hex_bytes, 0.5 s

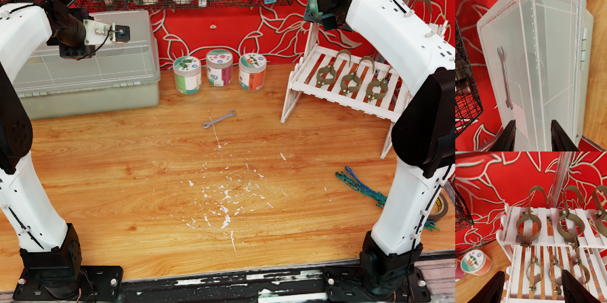R 240 373 725, 37 49 79, 90 0 -43, 61. L -326 457 737, -3 68 73, 2 73 -68, 36. Camera 708, 1 76 65, 100 -1 0

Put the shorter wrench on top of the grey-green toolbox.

7FE8017FB7FA7FF7FB5858F99EA6A6780847731984
